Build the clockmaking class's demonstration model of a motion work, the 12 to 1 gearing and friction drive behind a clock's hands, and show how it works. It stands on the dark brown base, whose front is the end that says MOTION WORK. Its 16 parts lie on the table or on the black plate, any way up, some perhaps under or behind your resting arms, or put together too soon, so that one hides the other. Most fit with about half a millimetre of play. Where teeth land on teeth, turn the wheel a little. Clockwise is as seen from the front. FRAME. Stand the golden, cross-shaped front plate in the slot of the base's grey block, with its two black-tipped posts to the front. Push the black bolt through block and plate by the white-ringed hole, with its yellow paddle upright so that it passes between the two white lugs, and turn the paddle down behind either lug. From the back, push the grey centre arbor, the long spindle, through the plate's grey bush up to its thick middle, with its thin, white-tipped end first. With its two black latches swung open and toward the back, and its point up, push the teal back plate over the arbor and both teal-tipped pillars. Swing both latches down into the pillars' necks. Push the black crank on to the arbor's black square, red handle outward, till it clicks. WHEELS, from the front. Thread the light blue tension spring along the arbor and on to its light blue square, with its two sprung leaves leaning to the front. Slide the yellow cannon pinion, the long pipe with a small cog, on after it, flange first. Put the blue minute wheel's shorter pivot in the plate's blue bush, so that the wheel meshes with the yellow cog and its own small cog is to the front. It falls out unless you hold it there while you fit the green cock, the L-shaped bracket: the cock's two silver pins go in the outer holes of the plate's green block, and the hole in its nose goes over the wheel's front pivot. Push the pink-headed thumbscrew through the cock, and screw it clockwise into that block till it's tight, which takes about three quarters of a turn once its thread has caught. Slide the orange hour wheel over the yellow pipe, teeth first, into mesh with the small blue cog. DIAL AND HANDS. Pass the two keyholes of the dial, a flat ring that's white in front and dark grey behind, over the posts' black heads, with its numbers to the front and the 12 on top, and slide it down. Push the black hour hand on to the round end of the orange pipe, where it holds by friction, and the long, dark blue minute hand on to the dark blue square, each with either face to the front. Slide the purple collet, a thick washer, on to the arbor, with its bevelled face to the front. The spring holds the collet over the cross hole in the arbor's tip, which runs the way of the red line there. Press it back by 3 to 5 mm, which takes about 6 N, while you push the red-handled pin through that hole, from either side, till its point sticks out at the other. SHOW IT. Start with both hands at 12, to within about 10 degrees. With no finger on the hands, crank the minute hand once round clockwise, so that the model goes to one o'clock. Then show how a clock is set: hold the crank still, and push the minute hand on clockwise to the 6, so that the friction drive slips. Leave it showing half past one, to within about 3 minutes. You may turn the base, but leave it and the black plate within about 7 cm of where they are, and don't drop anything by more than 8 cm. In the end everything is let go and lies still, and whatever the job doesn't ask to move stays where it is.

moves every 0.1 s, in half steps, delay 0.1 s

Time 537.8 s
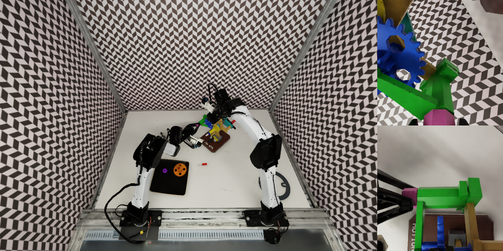C551 R528673404461584538570499572005 L511686407574502568473592527032

L500500500406500412500
L500500500391500401500
L500500500384500394500
L500498500382500390500
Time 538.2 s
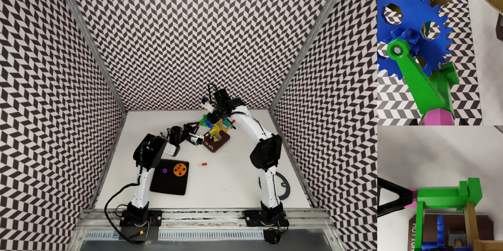C551 R528673404461584538570499572005 L511687407574503567514597481032

L500498500380500388500
L500498500378500388500
L502498500378500388500
L502498500378500388500
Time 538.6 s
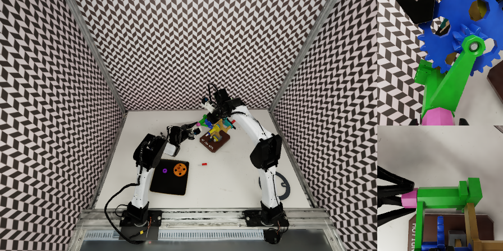C551 R528673404461584538570499572005 L511689406574502567556553436032

L502498500378500388500
L502498500378500388500
L502498500412500418500
L502496500446500448500
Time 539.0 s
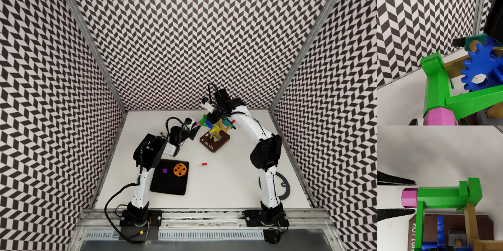C551 R528673404461584538570499572005 L512689405574502567567488426032

L502496500472500474500
L502496498487500487500
L502496498493502492500
L502496498
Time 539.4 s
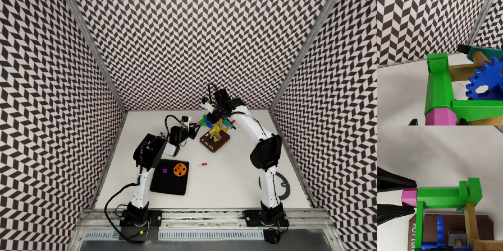C551 R528673404461584538570499572005 L512689405574502567563465431032

L502496500
L502496500
L502496500
L500496500
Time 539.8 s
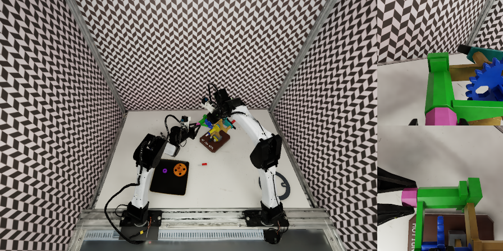C551 R528673404461584538570499572005 L512689405574502567563463432032

L500496500
L500496500
L500496500
L500496500502500502495
L500496500502500502495
L500496500502500502495
L500496500502500502495
L500496502502500500495
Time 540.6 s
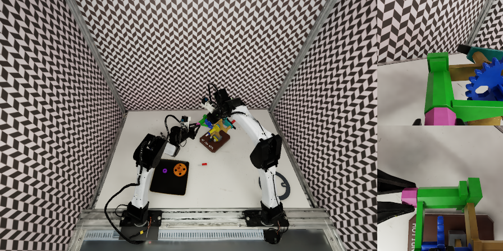C551 R528673404461584538570499572005 L513689405575502567562463431024

L500496502502498500495
L498496502502498500495
L498496502502498500495
L500496502502500500509
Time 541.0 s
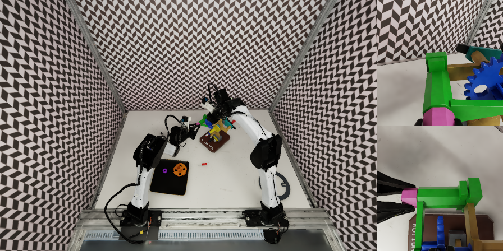C551 R528673404461584538570499572005 L513689405575502567563464431024

hold
hold
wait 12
L500498500528500524500
L500498500554500548500
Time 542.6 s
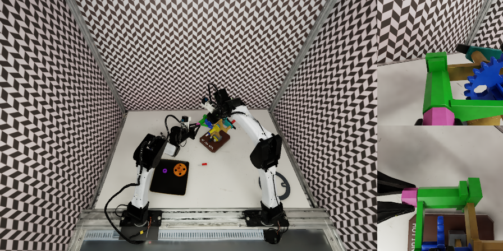C551 R528673404461584538570499572005 L513689405575502567563466430024

L500498502575500569500
L500498502588500578500
L500498500592500584500
L502498500594500586500
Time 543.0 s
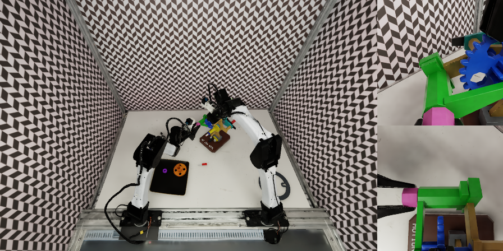C551 R528673404461584538570499572005 L512689406574502567566516427024

L502500500596500587500
L502500500599500589500
L502502500573500567500
L502502498547500545500
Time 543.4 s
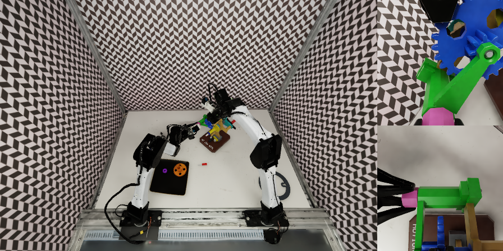C551 R527673404461584538570500571005 L511688407574502568549566444025

L502502498526500526500
L502504498515500517500
L502504498511500511500
L502504498509500507500
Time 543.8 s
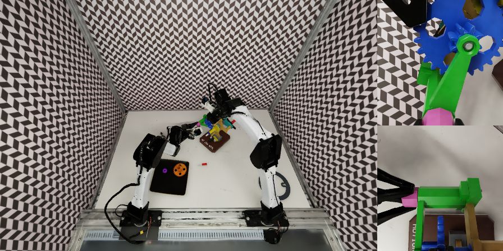C551 R527673404461584538570500571005 L511688407574502568543575451025

L502504498504500506500
L502504498
L502502498
L502502498
